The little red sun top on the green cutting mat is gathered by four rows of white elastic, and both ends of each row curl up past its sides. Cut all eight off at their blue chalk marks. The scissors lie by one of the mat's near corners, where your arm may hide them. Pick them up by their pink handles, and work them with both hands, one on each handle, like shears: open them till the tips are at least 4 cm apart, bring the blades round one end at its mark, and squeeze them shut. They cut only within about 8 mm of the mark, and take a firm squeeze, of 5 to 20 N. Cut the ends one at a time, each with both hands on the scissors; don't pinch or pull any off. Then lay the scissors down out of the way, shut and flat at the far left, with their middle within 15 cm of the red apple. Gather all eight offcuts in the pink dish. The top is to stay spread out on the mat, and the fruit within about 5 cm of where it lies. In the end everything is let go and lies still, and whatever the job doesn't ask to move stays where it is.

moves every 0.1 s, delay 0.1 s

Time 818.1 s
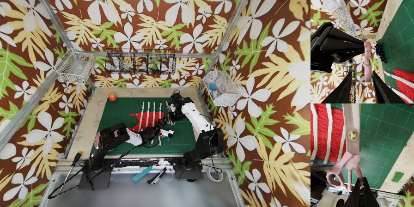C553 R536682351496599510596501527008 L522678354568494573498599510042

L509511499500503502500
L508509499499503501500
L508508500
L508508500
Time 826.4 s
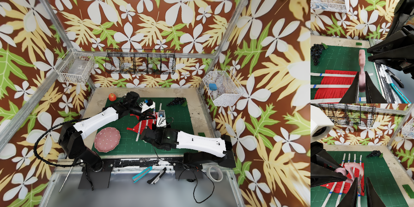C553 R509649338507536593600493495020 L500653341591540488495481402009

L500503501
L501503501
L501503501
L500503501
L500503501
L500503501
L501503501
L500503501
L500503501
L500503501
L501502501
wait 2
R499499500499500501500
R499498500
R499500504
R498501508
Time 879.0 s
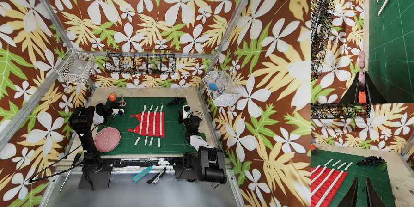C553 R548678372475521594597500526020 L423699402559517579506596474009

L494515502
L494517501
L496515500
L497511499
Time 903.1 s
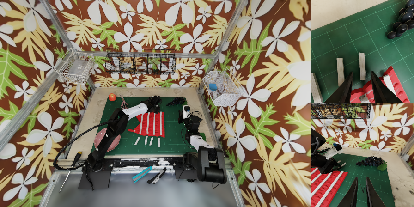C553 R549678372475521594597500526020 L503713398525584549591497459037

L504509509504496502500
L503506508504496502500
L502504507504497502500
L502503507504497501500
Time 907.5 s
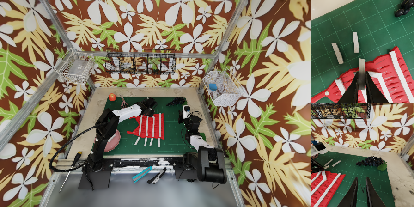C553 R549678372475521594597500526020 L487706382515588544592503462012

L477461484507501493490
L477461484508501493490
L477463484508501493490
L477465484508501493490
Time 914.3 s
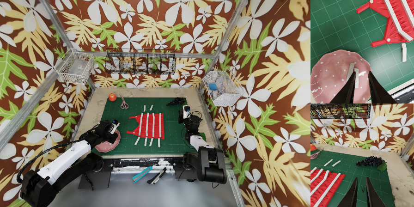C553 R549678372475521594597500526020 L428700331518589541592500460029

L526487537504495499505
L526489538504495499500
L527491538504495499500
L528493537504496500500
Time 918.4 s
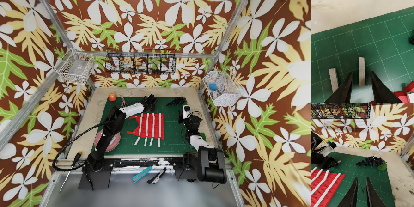C553 R549678372475521594597500526020 L491715402516582554596500472037

L499502500
L499502500
L499502500
hold
L499502499
L499502499
L499502499
L499502499
L499502499
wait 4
L499502499
hold
hold
hold
L499502499500500500493
L499503499500500500493
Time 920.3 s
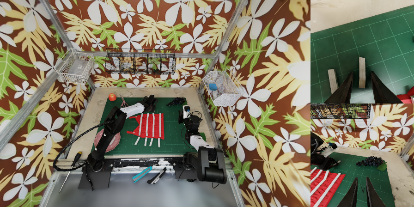C553 R549678372475521594597500526020 L491715403516582555596500472034

L499503499500500500467
L499503499500500500470
L499503498499500500489
L499503498499500500489
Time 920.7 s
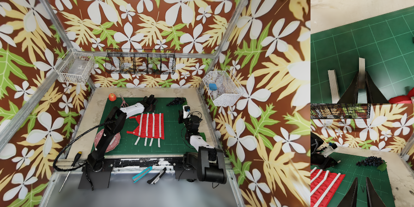C553 R549678372475521594597500526020 L492714403516581556596500472012

L499503497499500501489
L499489497
L498474497
L498457497
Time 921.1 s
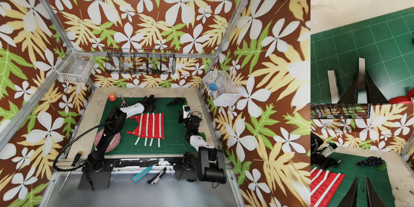C553 R549678372475521594597500526020 L491714403516582556596500472012

L499441498
L488431489501500499490
L476425480502499497490
L478435482503499496490
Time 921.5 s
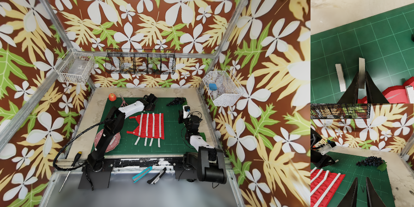C553 R549678372475521594597500526020 L488709399511585551596504472012

L479444483504499495490
L477459484504498495490
L469470477502498496490
L480468487504498495490
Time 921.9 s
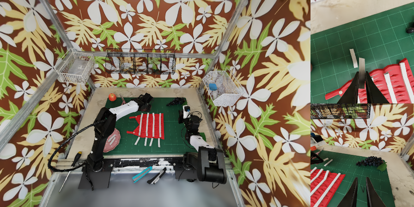C553 R549678372475521594597500526020 L477702388508588547596505474012

L484462491506498493490
L483461490507498492490
L475465482506498493490
L482466490506498493490
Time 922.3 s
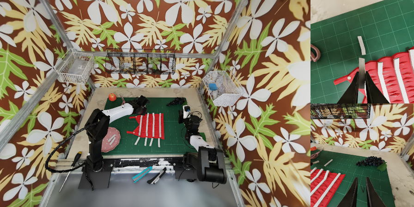C553 R549678372475521594597500526020 L470701382507588546597505475012

L484466492507498493490
L483470489507498493490
L474474481505498494490
L482472489506499494490
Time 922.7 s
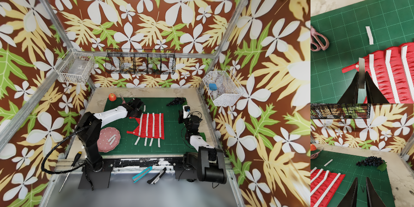C553 R549678372475521594597500526020 L460700373506589545597505477012

L483471491507499493490
L482474489507499494490
L475479481505499495490
L483477489506499495490
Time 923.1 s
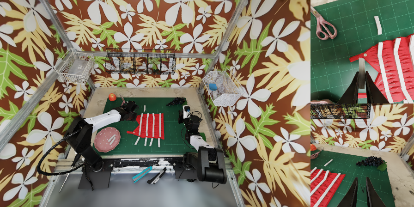C553 R549678372475521594597500526020 L452699368506589545598504480012

L483478490506500495490
L481480487505500495490
L473483481504500496490
L482481488505500496490
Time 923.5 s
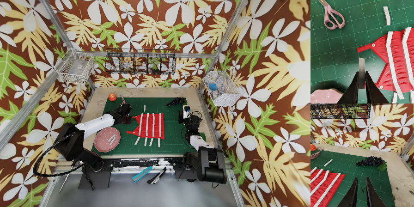C553 R549678372475521594597500526020 L444699361505589544598503482012

L482483487505500496490
L480487483504500496490
L472491477503500497490
L481487486504501497490
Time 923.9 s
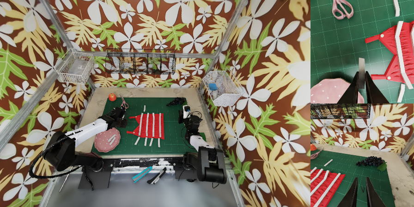C553 R549678372475521594597500526020 L435699354505590544599503484012

L482488486504501497490
L480492484503501497490
L473495477502500498490
L481492484503501498490
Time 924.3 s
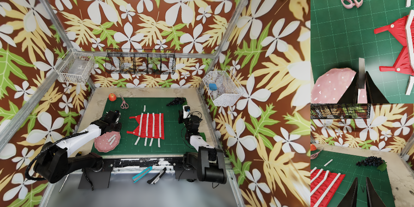C553 R549678372475521594597500526020 L425701346504590544599502487012

L483493484503502498490
L480498482503502498490
L476501478502501498490
L482498484502502499490
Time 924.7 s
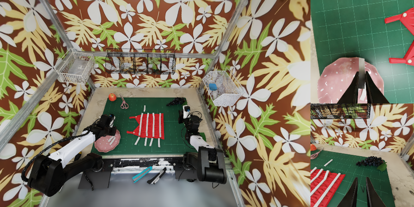C553 R549678372475521594597500526020 L418703340503590543599502489012

L488498489503503499490
L492501493503504498490
L492503493503503498490
L495500497504503498490
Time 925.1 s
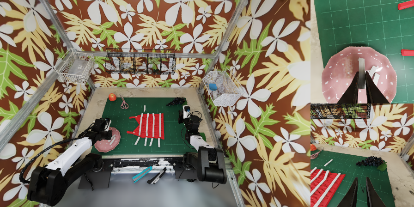C553 R549678372475521594597500526020 L412707334502591541600502491012

L498496500505503498490
L499494503506503498490
L499493504506502498490
L498493505506502498490
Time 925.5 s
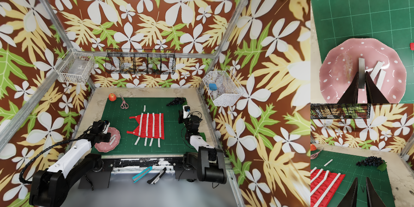C553 R549678372475521594597500526020 L409710330502592539600502490012

L498493505506502498490
L499494505506502499490
L500493505506502499490
L501493505505502499490
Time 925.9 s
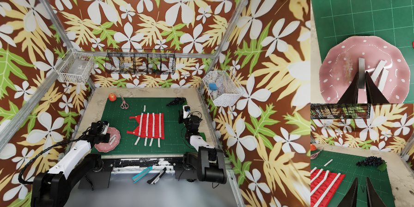C553 R549678372475521594597500526020 L408710330503592540599501490012

L500493505505501499490
L501493505504501499490
L501493505504501499490
L501493505504501500490
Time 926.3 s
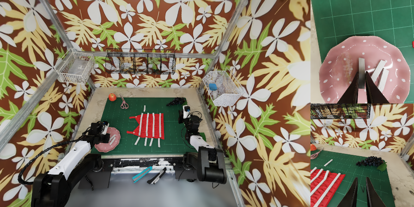C553 R549678372475521594597500526020 L408710330503591541599501489012

L501493505504501500490
L501493505504500500490
L501495504
L500497503
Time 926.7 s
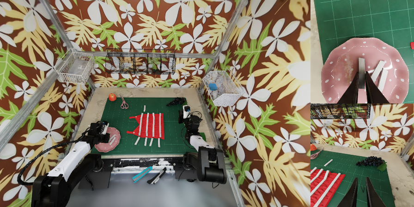C553 R549678372475521594597500526020 L408709331503590543599501489012

L500498503
L500498503
L500498503
L500498502
L500498502
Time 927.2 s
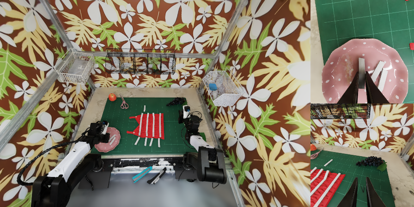C553 R549678372475521594597500526020 L408709331504590544599501489012

L500498501
L500498501
L500498501
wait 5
L500499501500500500515
L500499501500500499515
L500500501500500499512
hold
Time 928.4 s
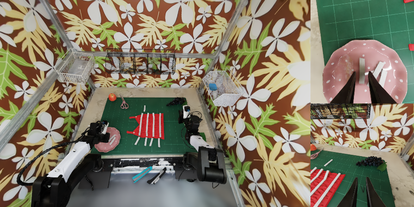C553 R549678372475521594597500526020 L408709331504590544599501489025

hold
hold
L505489504
L510477509
L518473517500499500500
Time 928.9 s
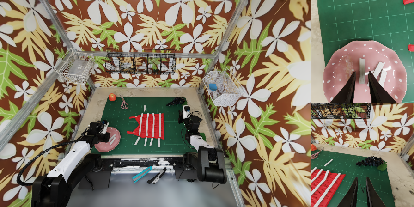C553 R549678372475521594597500526020 L409707332504589545599501489026

L523478520498497501500
L524486520496495501500
L512495511496494502500
L511495514498493502511
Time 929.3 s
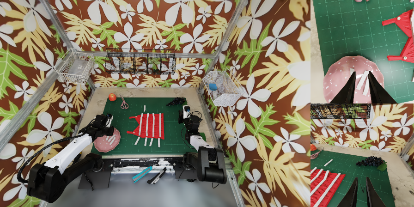C553 R549678372475521594597500526020 L418698341508589545599499486026

L515494519500493502511
L523493526499495503506
L515495520500495502500
L515495522502494502500
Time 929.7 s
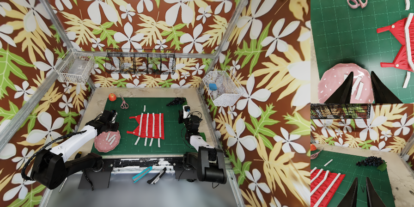C553 R549678372475521594597500526020 L425696347506590543599499488036

L517497524502494502500
L525497530501495503500
L517498523501496502500
L517498523502496502500
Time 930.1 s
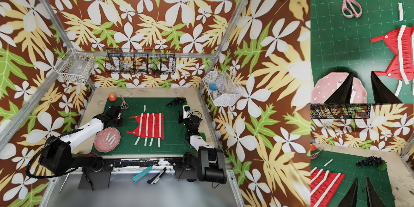C553 R549678372475521594597500526020 L433695355505590543600499491036

L518500524502495502500
L525501530501496503500
L517502521501496503500
L517502521501496503500
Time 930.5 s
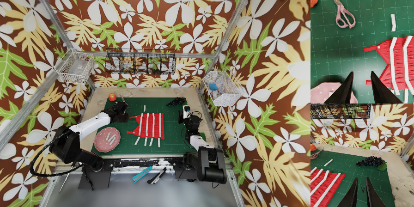C553 R549678372475521594597500526020 L442694365505590544600498493036

L518503522501496503500
L525505528500496503500
L516507518499497504500
L515509517499496504500
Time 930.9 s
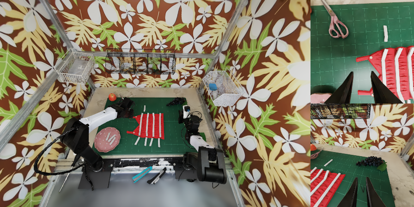C553 R549678372475521594597500526020 L450694374505589545600497495036

L516510518499496504500
L523511525499496504500
L515512516498497505500
L514514514498497505500
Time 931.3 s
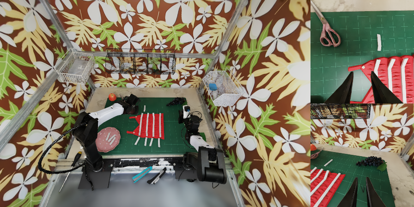C553 R549678372475521594597500526020 L457695381505589546600496496036

L514515515498497505500
L521518523498497505500
L514517514498497505500
L513521512498497506500
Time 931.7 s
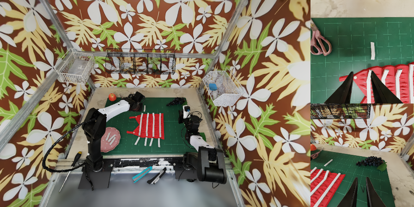C553 R549678372475521594597500526020 L465697390505588547600495498036

L513524512497496506500
L518525519498496505500
L512524513498497505500
L505527504497497506500
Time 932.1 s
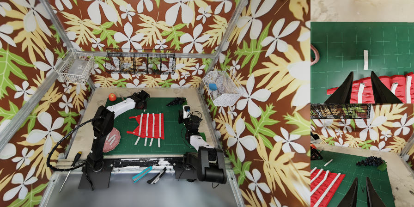C553 R549678372475521594597500526020 L473703398505588547600495500036

L501526501497497506500
L501525502498498506500
L501525501498498506500
L500523499499498506500
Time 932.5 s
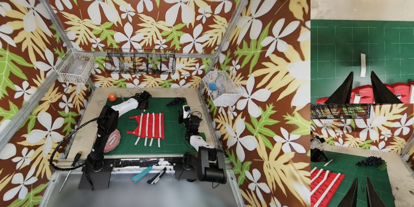C553 R549678372475521594597500526020 L474708399503589545600496501036

L500519500499498505500
L500517500500498504500
L501516502500498504500
L501517501500498504500
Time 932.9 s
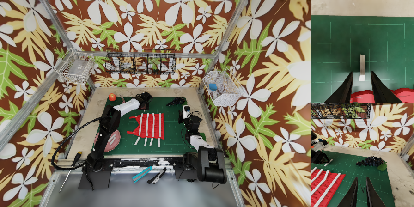C553 R549678372475521594597500526020 L475711400502589545600497502036

L501517501500499504500
L499515499500499505500
L498513498500499505500
L498510498500499504500
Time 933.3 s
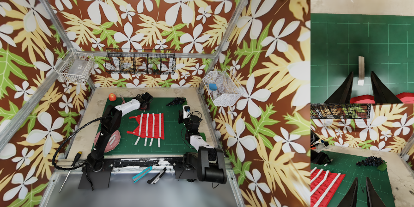C553 R549678372475521594597500526020 L476713401502590544600497502036

L498510498500499504500
L498510498500499504500
L498510498500499504500
L498509498500499504500
L498506498500499503500
